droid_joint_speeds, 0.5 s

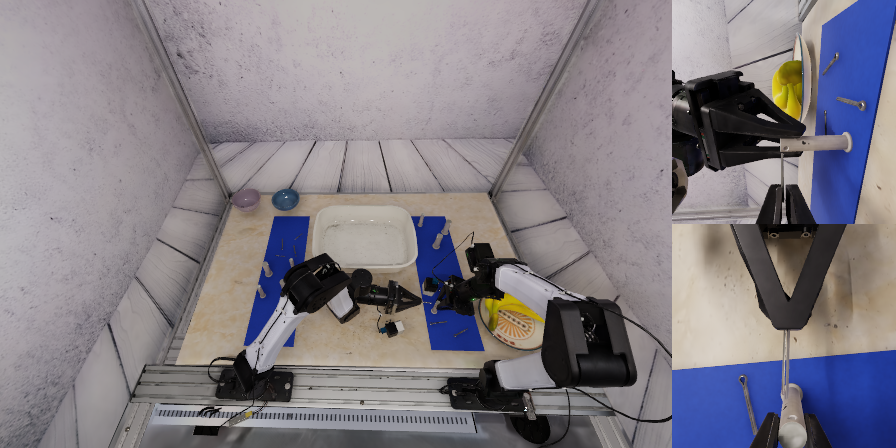R joints 3 81 43 -47 -28 -80, 226 -217 57, 6 46 -88, 99 -10 2, 13. L joints -49 136 54 80 46 91, 230 -145 65, -10 -99 -3, 1 3 -100, 2. Camera -157 50 862, 65 6 -76, 4 -100 -4

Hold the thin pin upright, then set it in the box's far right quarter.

[0.00, 0.00, 0.00, 0.00, 0.00, 0.00, 1.00, -0.01, 0.01, 0.02, -0.02, -0.01, 0.00, 1.00]
